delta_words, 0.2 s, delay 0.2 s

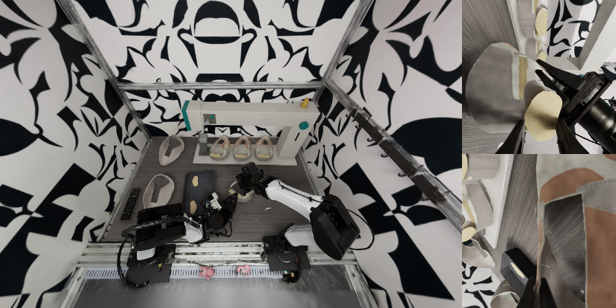R 48 705 377, -38 78 50, 40 62 -67, 5. L 26 698 279, 52 9 85, 4 -100 8, 32. Camera 802, 0 78 62, 100 -1 0

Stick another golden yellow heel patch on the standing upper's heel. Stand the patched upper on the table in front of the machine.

R left 8 down 6 near 19 tipnear 4 ccw 3 tipleft 1 close 5 L left 6 down 2 near 3 tipnear 1 ccw 1 tipleft 3 close 6
